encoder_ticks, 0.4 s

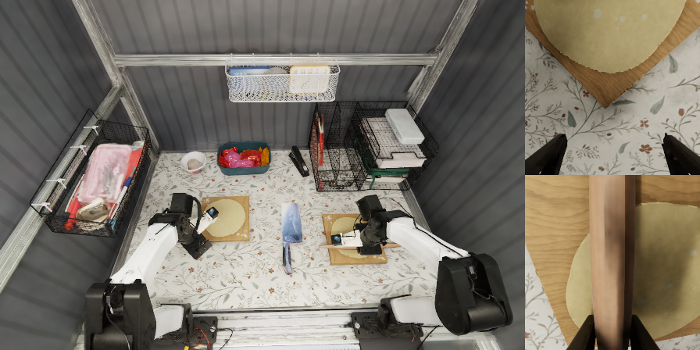R joints 7 78 43 -45 4 -82, 236 -283 47, 15 -4 -99, 99 -1 15, 27. L joints -3 73 47 -47 -1 44, 258 294 82, 27 -1 -96, -69 -70 -19, 88. Camera -117 65 882, 63 -1 -77, -2 -100 -1
2127,2935,2533,1532,2093,1115,27,2015,2877,2580,1509,2034,2546,88

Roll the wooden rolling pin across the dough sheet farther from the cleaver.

2118,2921,2522,1558,2069,1090,17,2015,2877,2580,1509,2033,2546,88
